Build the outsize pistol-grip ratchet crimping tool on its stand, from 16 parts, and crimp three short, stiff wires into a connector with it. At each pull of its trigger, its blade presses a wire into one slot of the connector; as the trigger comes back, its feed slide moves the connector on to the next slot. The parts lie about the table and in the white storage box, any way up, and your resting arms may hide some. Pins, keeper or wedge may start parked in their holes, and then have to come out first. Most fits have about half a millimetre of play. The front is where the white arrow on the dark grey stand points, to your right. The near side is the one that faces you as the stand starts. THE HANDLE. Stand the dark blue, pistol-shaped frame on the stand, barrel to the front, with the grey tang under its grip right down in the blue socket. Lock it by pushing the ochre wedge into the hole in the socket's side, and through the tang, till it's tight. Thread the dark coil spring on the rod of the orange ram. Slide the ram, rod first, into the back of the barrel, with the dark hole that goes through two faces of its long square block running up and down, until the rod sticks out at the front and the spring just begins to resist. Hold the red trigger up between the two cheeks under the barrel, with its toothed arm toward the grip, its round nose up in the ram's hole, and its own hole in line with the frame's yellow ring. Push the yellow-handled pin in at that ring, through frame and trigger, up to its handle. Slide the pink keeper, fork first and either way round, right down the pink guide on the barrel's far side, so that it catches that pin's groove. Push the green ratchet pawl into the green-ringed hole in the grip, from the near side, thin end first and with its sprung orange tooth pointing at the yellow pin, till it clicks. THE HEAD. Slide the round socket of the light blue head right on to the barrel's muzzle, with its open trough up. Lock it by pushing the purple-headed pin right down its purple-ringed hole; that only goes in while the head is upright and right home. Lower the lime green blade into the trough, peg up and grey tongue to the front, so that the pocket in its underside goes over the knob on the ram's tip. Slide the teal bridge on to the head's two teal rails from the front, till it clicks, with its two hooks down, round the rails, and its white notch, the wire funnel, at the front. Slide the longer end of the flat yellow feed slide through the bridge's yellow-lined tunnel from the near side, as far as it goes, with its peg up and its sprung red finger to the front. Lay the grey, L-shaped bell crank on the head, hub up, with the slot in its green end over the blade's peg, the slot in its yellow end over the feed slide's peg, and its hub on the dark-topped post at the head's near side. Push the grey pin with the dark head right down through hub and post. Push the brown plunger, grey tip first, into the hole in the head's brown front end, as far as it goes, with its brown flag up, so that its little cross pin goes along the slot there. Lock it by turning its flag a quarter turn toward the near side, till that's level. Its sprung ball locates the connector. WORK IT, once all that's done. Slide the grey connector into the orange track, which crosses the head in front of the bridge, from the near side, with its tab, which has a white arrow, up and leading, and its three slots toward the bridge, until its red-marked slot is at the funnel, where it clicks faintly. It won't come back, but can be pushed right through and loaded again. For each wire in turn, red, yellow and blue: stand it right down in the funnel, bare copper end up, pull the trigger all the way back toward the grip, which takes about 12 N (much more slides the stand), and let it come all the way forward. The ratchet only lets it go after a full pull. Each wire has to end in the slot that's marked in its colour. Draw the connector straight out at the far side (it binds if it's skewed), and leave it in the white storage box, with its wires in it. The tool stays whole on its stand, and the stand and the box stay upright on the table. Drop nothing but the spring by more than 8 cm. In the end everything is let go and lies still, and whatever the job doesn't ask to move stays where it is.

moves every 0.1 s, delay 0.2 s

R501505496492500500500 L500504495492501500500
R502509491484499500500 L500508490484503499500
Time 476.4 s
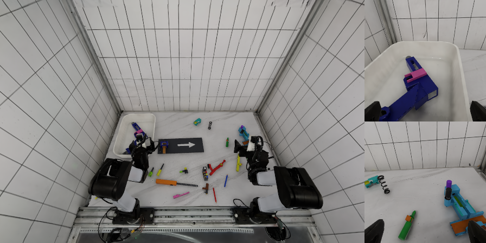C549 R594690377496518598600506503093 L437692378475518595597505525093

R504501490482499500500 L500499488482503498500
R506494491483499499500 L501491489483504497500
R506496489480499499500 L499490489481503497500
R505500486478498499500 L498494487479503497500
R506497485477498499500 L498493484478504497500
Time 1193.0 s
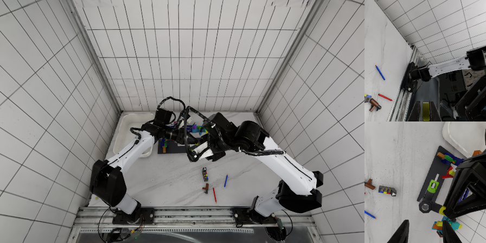C549 R521641332459586530459453578036 L518647346595525479512413452006

hold
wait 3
R496504504501501501500
R493508507502501502500
R491510509503502503500
R491505509503502504500
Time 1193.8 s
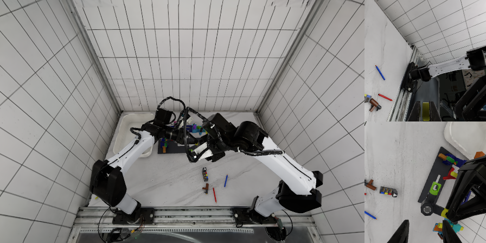C549 R520643332459586529458454578036 L518647346595525479512413452006

R493501508503502504500
R495500507503502503500
R497503505502502502500
R499504504
R499504504501502501500
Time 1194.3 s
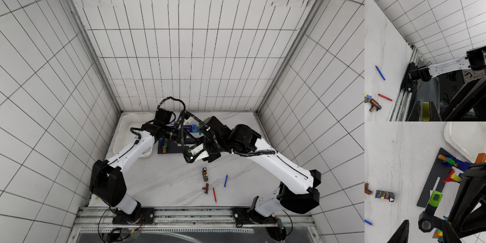C549 R517647334458585530459452578036 L518647346595524479512413452006

R499502504
R499500504
R500498503
R501497503
R501497502
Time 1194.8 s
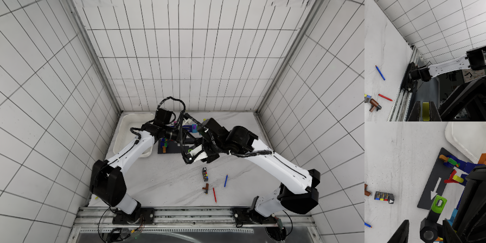C549 R517650334458586530459452578036 L518647346595524479512413452006

R501497502
R502497502
R502497502
R502498502
R501499502
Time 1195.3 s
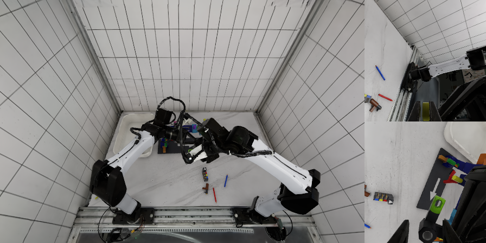C549 R517649334457585530459452578036 L518647346595524479512413452006

R501500502
hold
hold
hold
hold
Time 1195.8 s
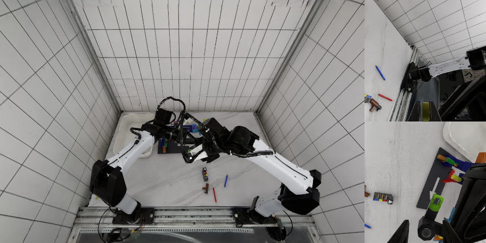C549 R517649335457585531461451578036 L518647346595524479512413452006

R500500500499500499463
R500500500499500499463
R500500500499500499482
R500500500500500499482
R500500500500500499482
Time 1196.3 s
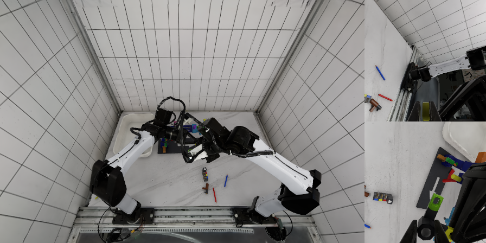C549 R517649335457585531461451578018 L518647346595524479512413452006

hold
hold
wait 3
L499501500500499500516
L499501500500499500516
L499501500500499500513
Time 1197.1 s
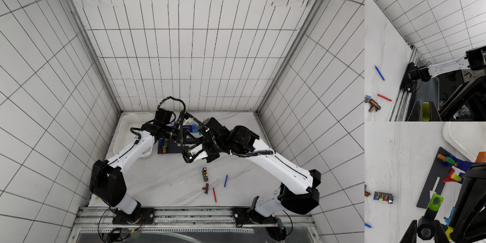C549 R517649335458585531460452578018 L518647346595524479512413452015

hold
hold
L499502499
L491500498499500501500
L484498498499501501500
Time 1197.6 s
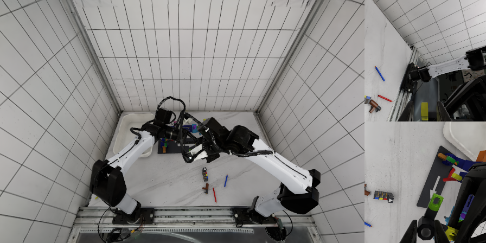C549 R517649335458585531460452578018 L518647346595524479512413453022

L480497497
L482494498
L486492498
L489491499
L489490502
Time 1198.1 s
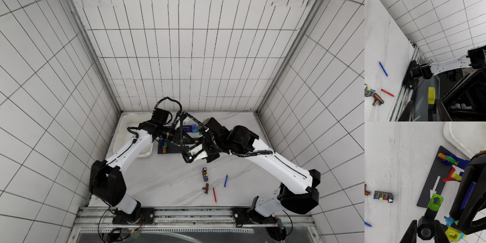C549 R517649335458585531460452578018 L513648346594526480514413453022

L490491504500501498500
L491494505
L492497506
L493498506498501498500
L495499504
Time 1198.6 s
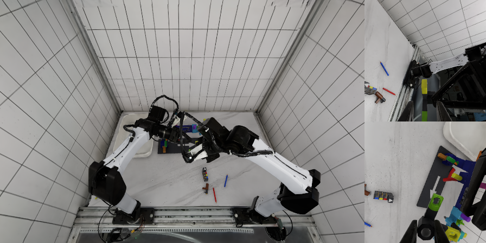C549 R517649335458585531460452578018 L510645347595526480514414451022

L496499502
L498500502
L498500502
L498499502
L498500502
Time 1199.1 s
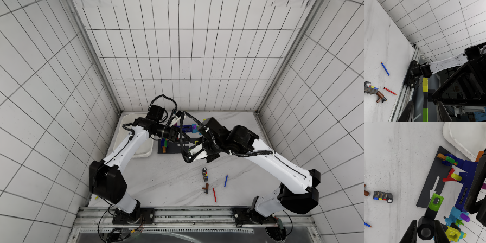C549 R517649335458585532460452578018 L509645347595526481513414451022

L499499503
hold
hold
hold
hold
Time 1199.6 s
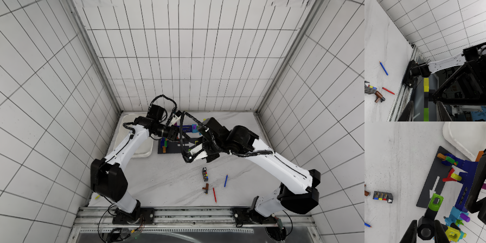C549 R517649335458585532460452578018 L509644348595524479512413453022

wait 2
R503495498
R505490495
R518492503499506502490
R531496510499513503490
R536500513498516503490
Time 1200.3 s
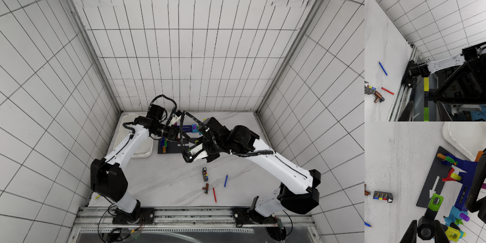C549 R517648335458585532461451578018 L509644348595524479511413453022

R539501513498517504490 L502505506504497505500
R538501514499517505490 L504510511508495510500
R535503513499516504490 L506512514510493513500
R535502513499516504490 L508516517512492515500
R535502514499517505490 L509518517513492517500
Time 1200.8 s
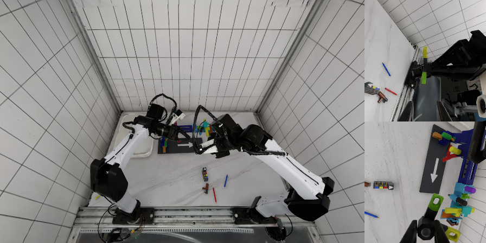C549 R535649342464584540482452586018 L509645350594530485519416448022

R533503513499516505490 L509517517513493516500
R533503512499516505490 L508517520514492517500
R534502513499516505490 L508517521515491518500
R530502512499515505490 L507516519514492516500
R532503512498515506490 L507516520514491516505
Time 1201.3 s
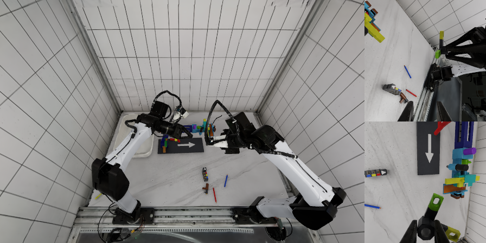C549 R550651349472584547504452588018 L512649356588548496536429439022

R532503512498515506490 L506516521515491517505
R530503511499515506490 L506513521515492515500
R530503512499515506490 L506511522516492515500
R531503512499515506490 L505511523516491515500
R530502512500515506490 L506510522515492514500
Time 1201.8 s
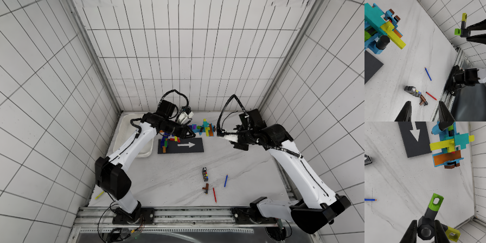C549 R564653356480584551525454585018 L515653360578562510551445434026

R531504512500515505490 L506509522516491515506
R531505512499514505490 L506508523516491515506
R531504512499514505490 L505507522516491514500
R517503508499509504490 L505508525518491515500
R504504503499503504490 L506509527519490517500
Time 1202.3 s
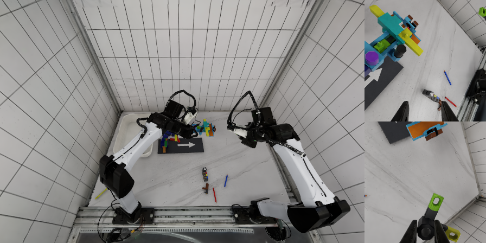C549 R578654361489583554543455578018 L517656365567571522562463431032

R497503501499501503490 L507508529520489518500
R496502500499500503490 L506506528520489517500
R496502499 L503504525518490515500
R497502500 L502501521515492511500
R497502500 L504499518513493508500
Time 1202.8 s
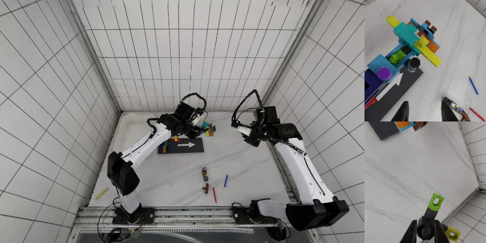C549 R580654362489583555546456577018 L520661370550577538572487431032

R498502500 L505499515512495507500
R499502500 L507499513511496506500
R499502500 L509499512510496506500
L507498510509496505500
L505497509508497503500
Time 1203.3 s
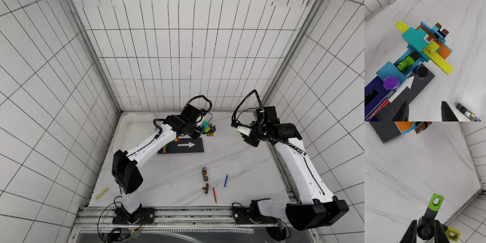C549 R579655362487583554547457577018 L523663374542578546574500433032

L502496507506497502500
L501496507506497501500
L501496507505497501500
L502496506505497501500
L502497505504498501500
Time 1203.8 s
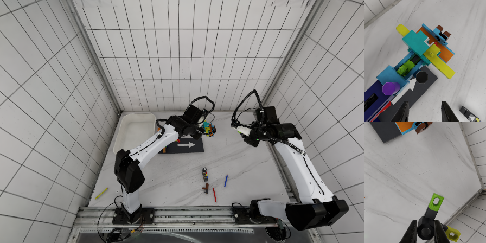C549 R579655362487583554547457577018 L523663374540577549575503434032

L502498503503499500500
L501499503
hold
hold
hold
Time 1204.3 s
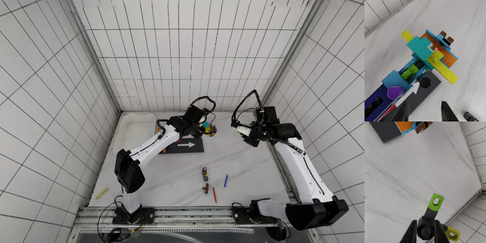C549 R579655362487583554547457577018 L523661376539575553576506435032

L499502499
L500502499
L500502499
L500502499
L499502499
L500502499
L502507503
L504511507500500500500
L506514510
L506513510
L504512508
L503510506
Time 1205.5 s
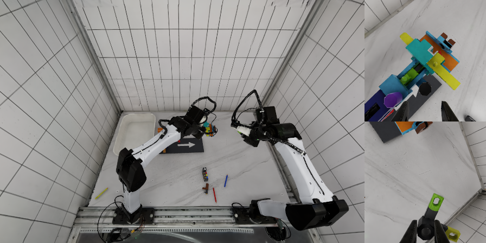C549 R579655362487583554547457577018 L526665378539576553576506435032

L502509506
L502510506
L502511506
L501510505499499501500
L499508504
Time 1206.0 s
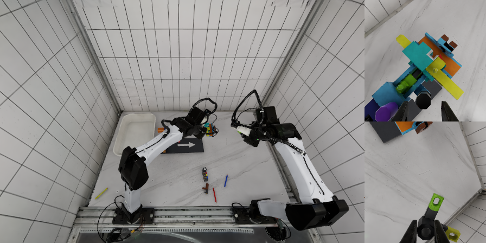C549 R579655362487583554547457577018 L527667379539575553576506435032

L498505503
L498502502
L498501502
L498501502
L498501502
L498500502
L498500502
L498501502
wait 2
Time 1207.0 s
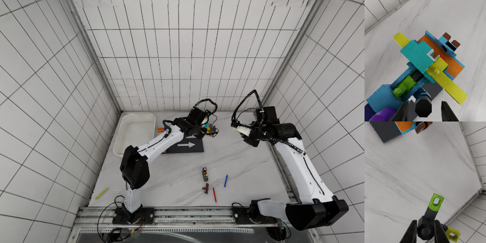C549 R579655362488583554547457577018 L527669380539576553576506435032

hold
hold
L500501500499500500469
L500501500499500500469
L500501499500500500487
L500500499500500500487
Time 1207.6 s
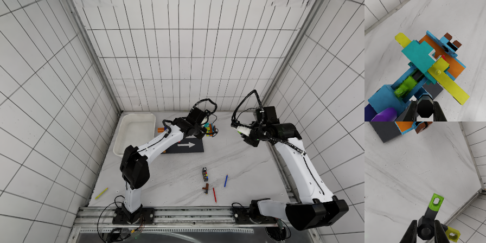C549 R579655362488583554547457577018 L527669380539576553576506435014

L500500499500500500487
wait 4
L500498498
L500495497499500501490
L500492497
L500488497
L501485497
L502481498501500499490
L502483498
L501486498
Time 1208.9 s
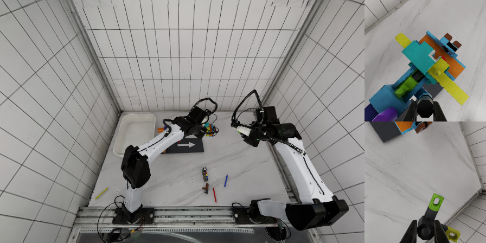C549 R579655362488583554547457577018 L527667380538577552576506435014

L501488498
L501488498
L502488498
L502488498
L501489498
L500492499
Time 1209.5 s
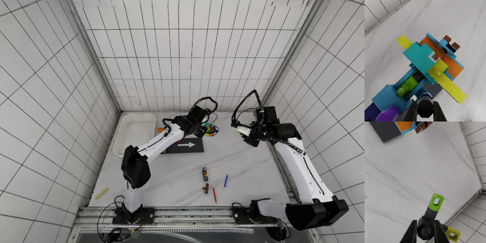C549 R579655362488583554547457577018 L527666380538576552576506435014

L500494500
L500495500
L500496500
L500497500
L500498500
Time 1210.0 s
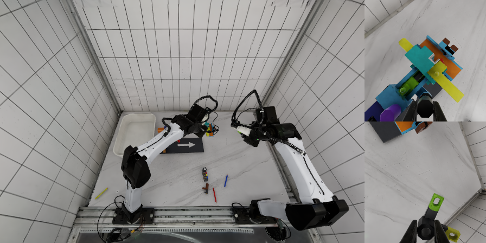C549 R579655362488583554547457577018 L527665380538576552576506435014

L500498500
L500498500
L500498500
L500498500
hold
L500498500
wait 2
L499495499500500500490
L498493498499500501490
L498490498
L499489498
L498491497
L498491496497500503490
L500490498498501503490
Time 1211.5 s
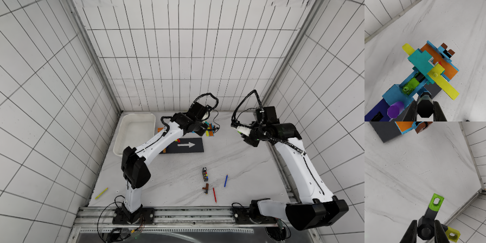C549 R579655362488583554547457577018 L527658380539575554576506436014

L502490500498501502490
L504505500496501503490
L504518499494501505490
L503525498493501505490
L504525498494502505490
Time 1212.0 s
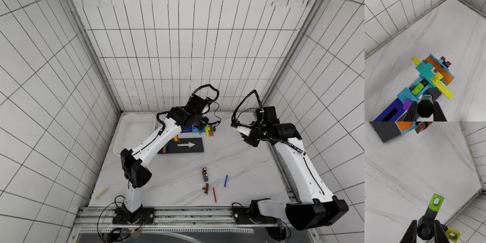C549 R579655362488583554547457577018 L526647380541571557577507437014

L504521499495502504490
L505520499495502503490
L504518499496502503490
L504512499497502502490
L502505498
